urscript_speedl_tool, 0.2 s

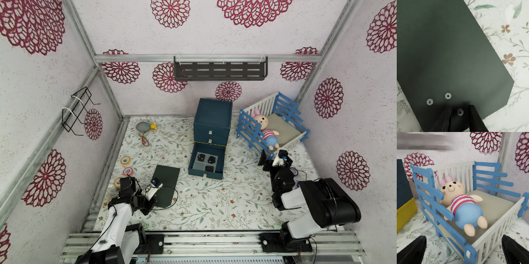R 368 739 478, 14 4 99, 99 1 -14, 94. L -213 863 292, 33 86 38, 76 -1 -65, 21. Camera 882, 0 77 64, 100 0 0

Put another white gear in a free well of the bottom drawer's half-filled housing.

speedl(in_tool([0.000, 0.000, 0.000, 0.00, 0.00, 0.00]), a=5) # right
rq_move(0) # right
speedl(in_tool([0.002, 0.001, -0.005, 0.02, 0.01, -0.04]), a=5) # left
rq_move(255) # left
